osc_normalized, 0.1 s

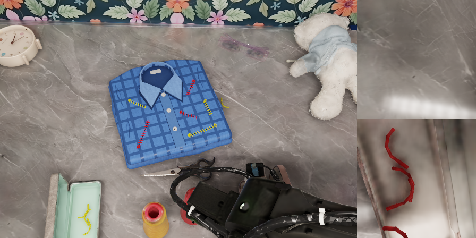R 150 -172 55, 22 -32 -92, -6 -95 32, 2. L 156 335 134, 37 7 -93, 15 -99 -2, 14. Camera 1 -3 702, 52 -1 -85, 0 -100 1

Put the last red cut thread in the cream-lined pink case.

[0.000, 0.000, 0.000, -0.003, 0.002, 0.005, 1.00, 0.000, 0.000, 0.000, 0.000, 0.000, 0.000, 0.70]
